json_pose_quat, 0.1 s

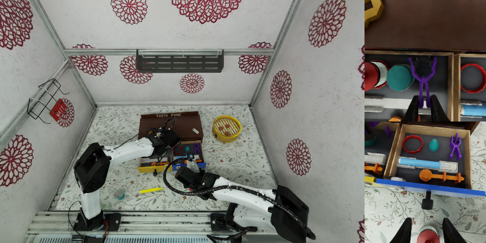R 195 -120 102, 63 13 -76, 20 -98 0, 39. L 327 31 85, 47 8 -88, 11 -99 -3, 16. Camera -139 -87 894, 64 1 -77, 0 -100 -1
{"right": {"position": [0.195, -0.120, 0.102], "rotation": [0.034, -0.934, -0.094, -0.343], "gripper": 0.039}, "left": {"position": [0.327, 0.031, 0.085], "rotation": [0.029, -0.968, -0.048, -0.245], "gripper": 0.016}}

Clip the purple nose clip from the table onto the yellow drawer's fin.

{"right": {"gripper": 0.040}, "left": {"position": [0.326, 0.017, 0.078], "rotation": [0.009, -0.970, -0.039, -0.241], "gripper": 0.015}}
